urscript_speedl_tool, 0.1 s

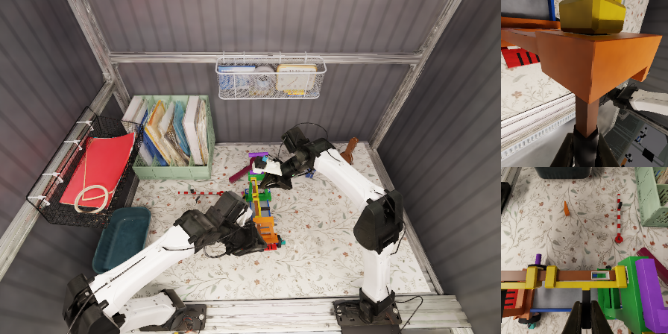R 48 687 472, -70 71 -7, -8 2 100, 7. L 28 691 258, 69 73 0, 72 -69 8, 17. Camera 894, 0 78 63, 100 0 0

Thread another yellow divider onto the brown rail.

speedl(in_tool([0.000, 0.002, 0.005, 0.00, 0.00, 0.00]), a=5) # right
rq_move(255) # right
speedl(in_tool([0.000, 0.000, 0.000, 0.00, 0.00, 0.00]), a=5) # left
rq_move(255) # left
